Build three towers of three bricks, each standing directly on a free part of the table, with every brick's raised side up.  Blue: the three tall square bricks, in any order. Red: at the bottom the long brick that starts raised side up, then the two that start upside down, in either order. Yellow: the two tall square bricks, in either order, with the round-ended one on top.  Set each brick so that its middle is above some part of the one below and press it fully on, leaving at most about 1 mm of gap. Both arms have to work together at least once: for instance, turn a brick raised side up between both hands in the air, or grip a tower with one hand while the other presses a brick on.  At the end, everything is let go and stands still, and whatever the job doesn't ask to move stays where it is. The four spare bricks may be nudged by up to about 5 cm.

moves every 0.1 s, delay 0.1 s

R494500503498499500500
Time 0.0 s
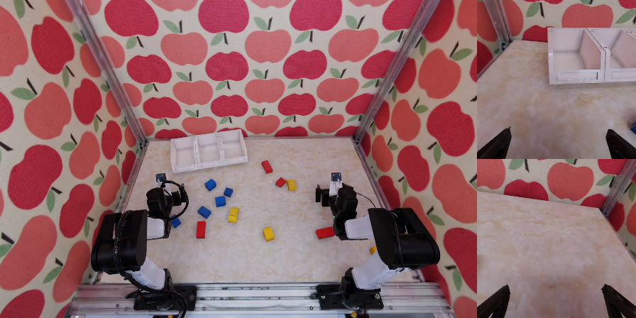C550 R591703380513536592598482493094 L422703382493537592599496509094

R488500507497498501500
R473499517493496502500
R457496527490493503500
R443497535486491503500
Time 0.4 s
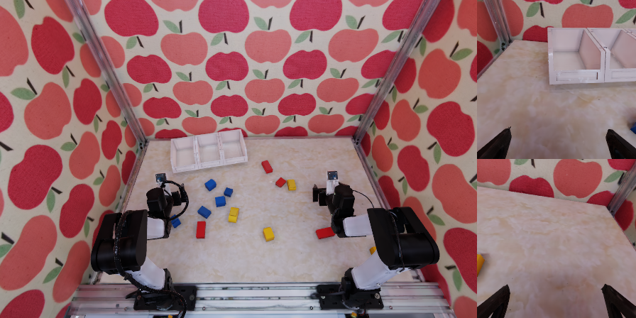C550 R583702384507540591599483500094 L422703382493537592599496509094

R438505535480491503500
R436514533475491503490
R436518530473491502490
R436519527472491502487
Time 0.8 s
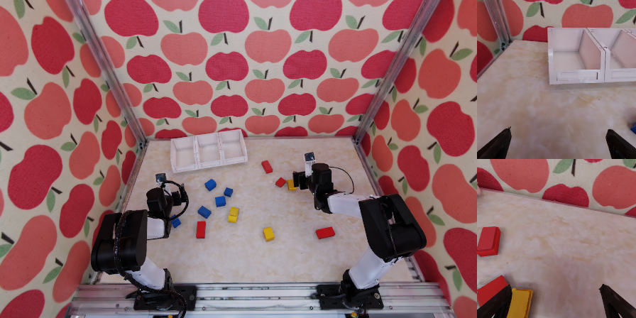C550 R564699398495551586598487513087 L422703382493537592599496509094

R435519525472490502492
R440519521474490502490
R446518516475490502494
R457518508478492501495
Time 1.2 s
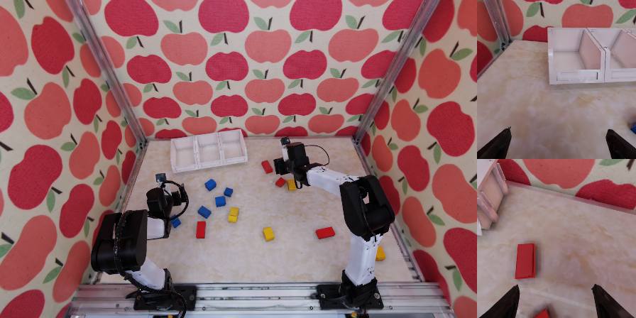C550 R540700413484568572596495527071 L422703382493537592599496509094

R465516504481493501500
R476514498486495500500
R483512496490497500500
R490510494493499500500
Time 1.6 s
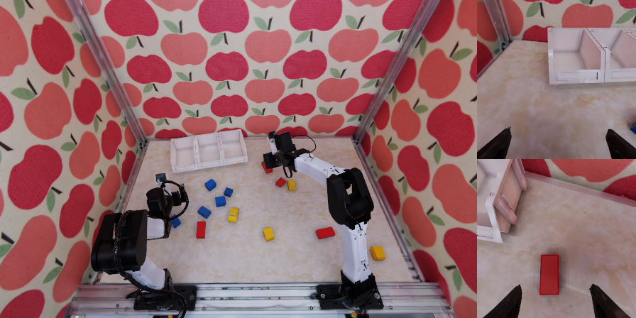C550 R532703416480576562595499532070 L422703382493537592599496509094

R493506496495499500500
R494504498497499500500
R494502499
R494502500
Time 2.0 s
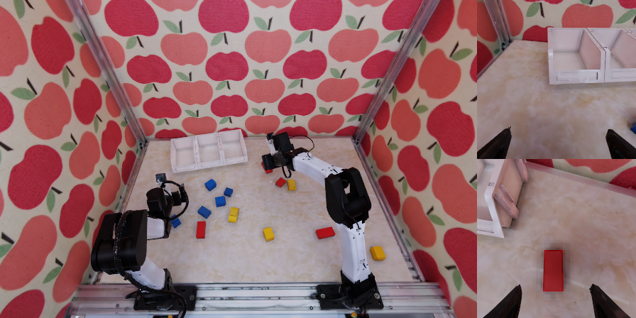C550 R532704415480578560595499532070 L422703382493537592599496509094

R494502500
R495501499
R497501499
hold
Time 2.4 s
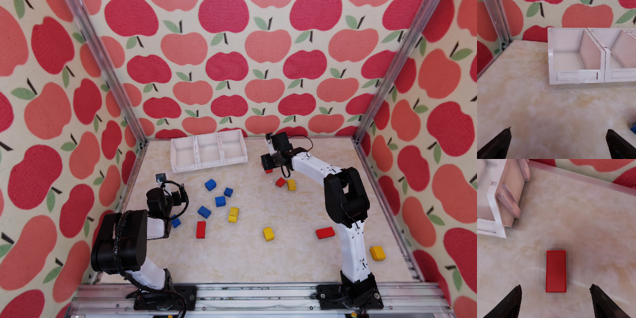C550 R530704415480578559594500533070 L422703382493537592599496509094

hold
hold
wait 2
R500508502
R499515504
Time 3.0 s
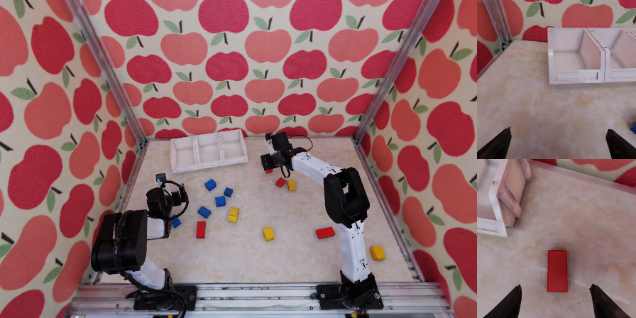C550 R530705415479579558594500533070 L422703382493537592599496509094

R498525507
R497531510
R497529511
R497525511
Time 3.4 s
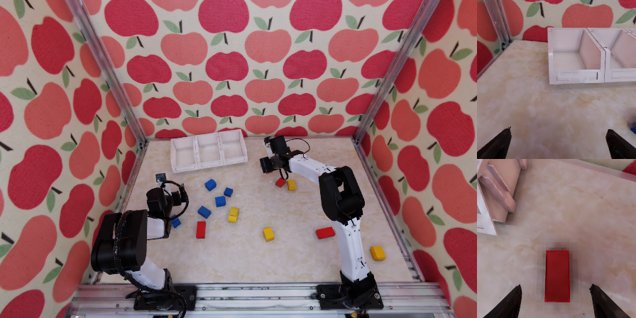C550 R529714416480580556594500533070 L422703382493537592599496509094

R497517510503501501500
R497510510504501502500
R498504509504501502500
R498502508504500501500
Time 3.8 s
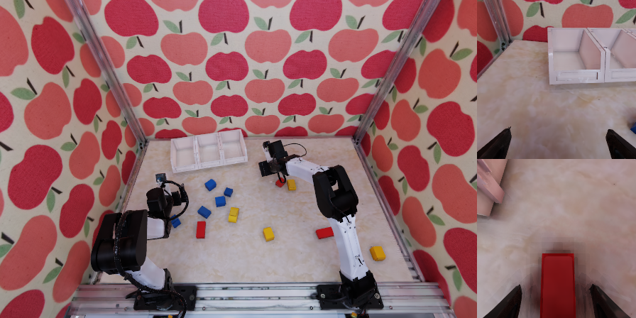C550 R529720417480580556594500533070 L422703382493537592599496509094

R499500506
R499499505
R500498504
R500497504
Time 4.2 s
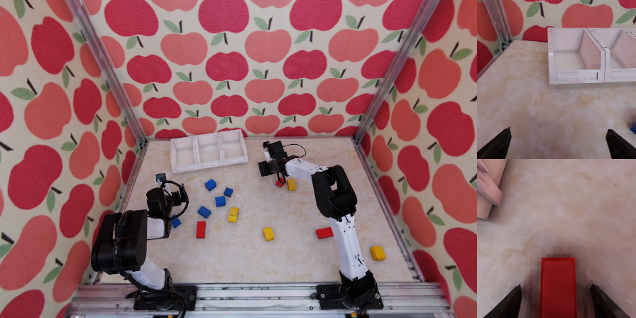C550 R529721418480580557594500533070 L422703382493537592599496509094

R500498504
R500498504
R500498503
R501499502
hold
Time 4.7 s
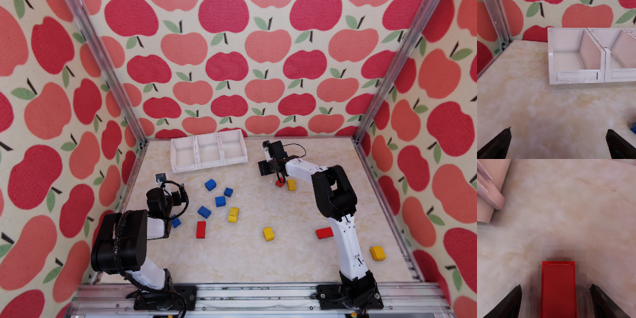C550 R528720419479578558594501533070 L422703382493537592599496509094

hold
R501502500
R501502499
R501502499
R501502499
R501502499
R501502499
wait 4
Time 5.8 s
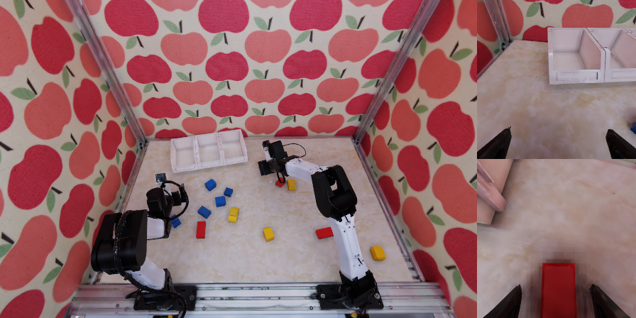C550 R528720419479578559594500533070 L422703382493537592599496509094

hold
R500501499499500500460
R500501499499500500460
R500501499499500500468
R501501499499501500488
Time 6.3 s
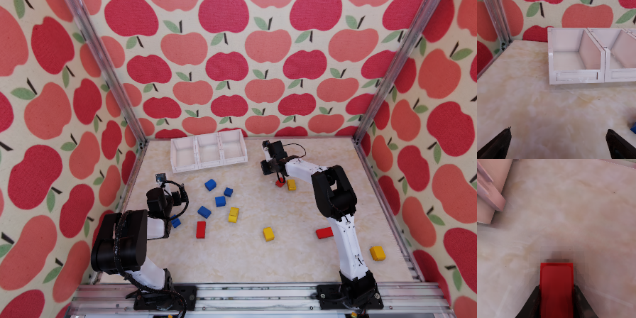C550 R528720419479578559594500533031 L422703382493537592599496509094

R501500499499501500489
R501500499499501500489
R500500499499500500489
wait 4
R501494500
R500488500
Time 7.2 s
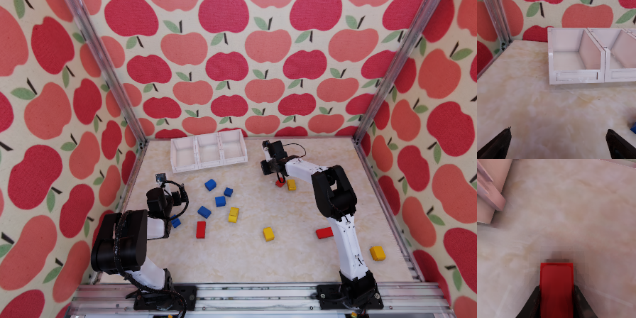C550 R528720419479579558594500533031 L422703382493537592599496509094

R499470498500498500490
R497451497501496501490
R488439480503486501490
R479427464505475503490
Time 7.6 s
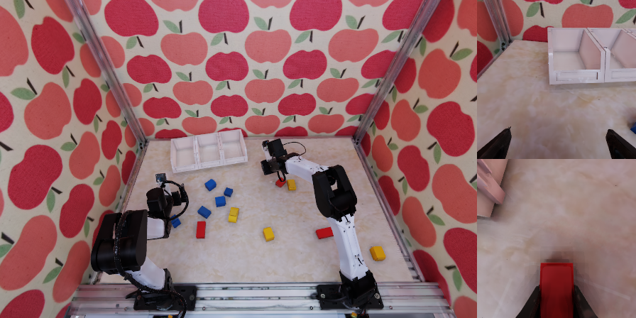C550 R528718416480583553593500536031 L422703382493537592599496509094

R470431446506468504490
R462444434506463504490
R457465426505461504490
R457479423504460503490
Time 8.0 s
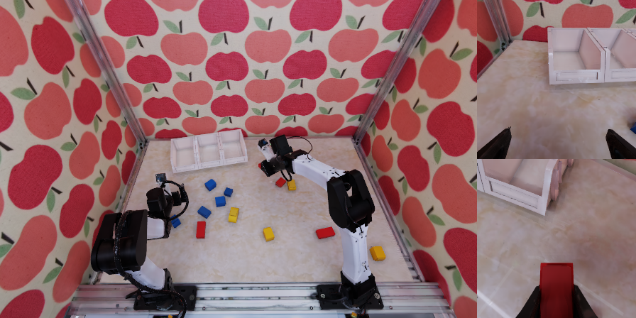C550 R522703402465581547581501558031 L422703382493537592599496509094

R459482424504461504490
R460477427505461505490
R460472427506461506490
R460471426506461506490
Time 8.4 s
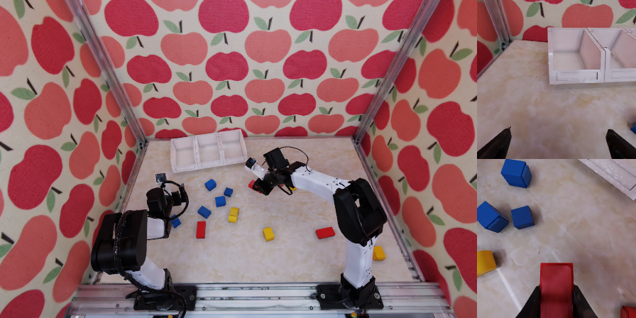C550 R511704378451582528555504584031 L422703382493537592599496509094

R462475423505462506490
R464478422504462506490
R466481421503462506490
R468482421502462505490
